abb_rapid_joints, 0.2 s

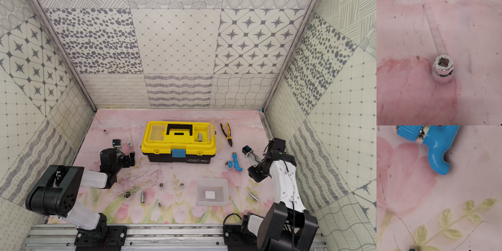R joints -20 68 49 -57 -10 -52, 227 -358 109, 30 7 -95, 51 -85 10, 37. L joints -5 90 21 37 -4 -3, 367 282 44, 85 -1 -53, 1 -100 3, 92. Camera -140 -52 873, 65 -1 -76, 0 -100 0
T_ROB_R: MoveAbsJ [-20.1,67.6,49.3,-56.6,-9.6,-51.8], vmax, fine, tool0;
T_ROB_R: g_MoveTo 37.5;
T_ROB_L: MoveAbsJ [-5.4,89.8,21.1,36.8,-4.3,-3.3], vmax, fine, tool0;
T_ROB_L: g_MoveTo 92.4;

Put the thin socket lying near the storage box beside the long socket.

T_ROB_R: MoveAbsJ [-24.3,65.6,45.7,-60.9,-10.2,-61.0], vmax, fine, tool0;
T_ROB_R: g_MoveTo 38.2;
